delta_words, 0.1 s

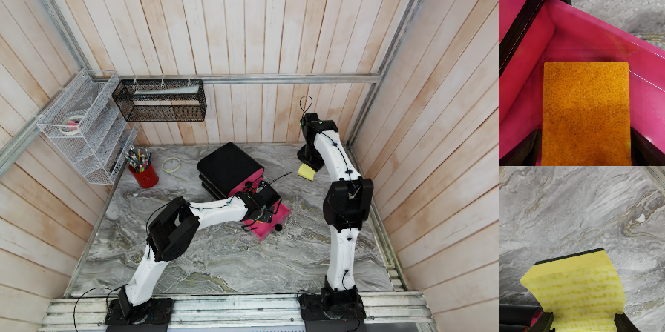R 239 708 588, 16 96 22, 69 5 -72, 47. L 27 850 470, 11 86 49, 96 4 -28, 82. Camera 880, -1 77 64, 100 1 0

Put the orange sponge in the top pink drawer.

R right 0 close 3 L right 5 down 2 away 2 cw 1 tipright 2 close 2
